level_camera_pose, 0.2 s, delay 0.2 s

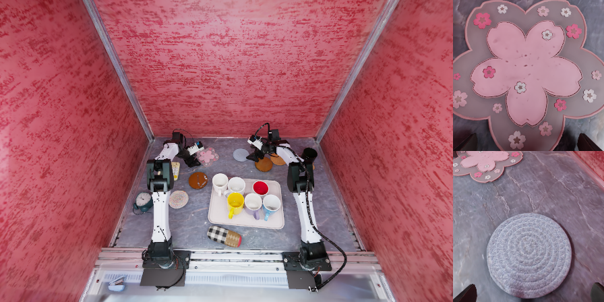R 146 879 730, -76 59 28, 37 2 93, 95. L -195 911 699, 50 82 27, 48 0 -88, 85. Camera 928, 0 76 64, 100 0 0
R537720432424559528537502593095 L451728425550582527548500412085

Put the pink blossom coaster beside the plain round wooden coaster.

R537720432424558528536502593095 L454731426550583526549498413076
